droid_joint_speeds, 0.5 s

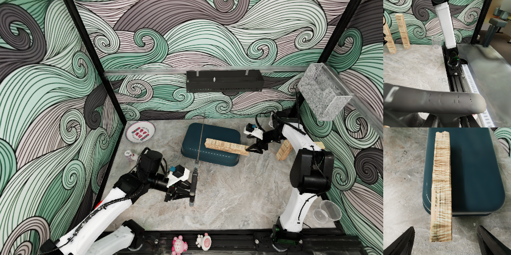R joints -7 112 93 -62 -44 -79, 411 -234 155, 21 67 -72, 97 -25 5, 81. L joints -31 53 46 -32 62 29, 116 55 263, -17 -94 -29, -98 14 12, 27. Camera -141 35 897, 67 3 -74, 1 -100 -3

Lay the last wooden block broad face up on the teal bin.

[0.00, -0.01, -0.02, 0.02, 0.00, 0.02, 0.14, 0.00, 0.00, 0.00, 0.00, 0.00, 0.00, 1.00]
